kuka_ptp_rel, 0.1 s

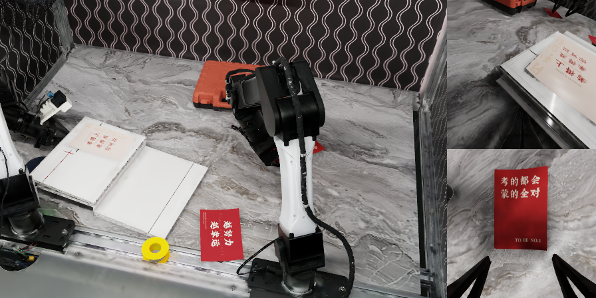R joints 29 112 70 -39 24 77, 363 -180 32, 32 -29 -90, -75 -66 -6, 93. L joints 35 116 56 -46 54 96, 293 344 24, 33 -75 -57, -84 -51 20, 0. Camera -569 -286 938, 70 17 -70, 23 -97 0

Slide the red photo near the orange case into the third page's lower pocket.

R: PTP_REL {A1 0.01, A2 -0.06, A3 -0.13, A4 0.18, A5 0.05, A6 0.12}
R: GRIP(93.6)
